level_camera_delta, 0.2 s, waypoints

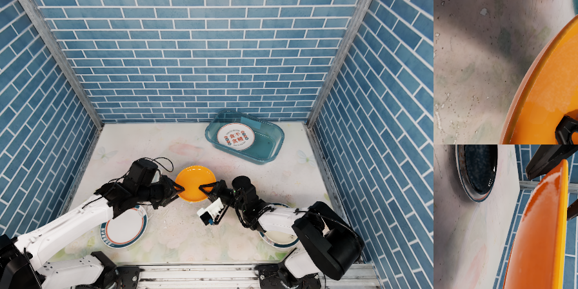R -52 740 396, -85 27 45, -24 -96 12, 10. L -138 724 374, 61 70 37, 60 -71 35, 29. Camera 893, 0 77 63, 100 0 0

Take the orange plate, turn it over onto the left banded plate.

R501501500500500500490 L497500498499500500501
